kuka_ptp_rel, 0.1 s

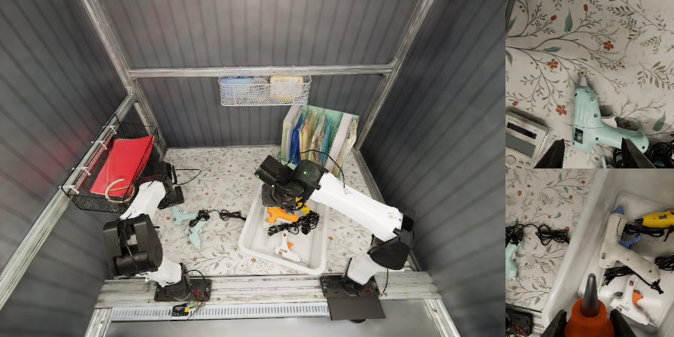R joints 56 93 101 -76 10 52, 224 -25 261, 36 21 -91, 7 -98 -20, 32. L joints 11 86 62 -48 -8 -8, 317 385 109, 27 18 -94, 36 -93 -8, 51. Camera -150 33 875, 64 0 -77, -2 -100 -2

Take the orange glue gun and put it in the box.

R: PTP_REL {A1 0.12, A2 0.97, A3 -5.20, A4 4.82, A5 -0.52, A6 0.13}
R: GRIP(0.0)
L: PTP_REL {A1 0.00, A2 0.00, A3 0.01, A4 0.05, A5 -0.06, A6 0.12}
L: GRIP(51.1)
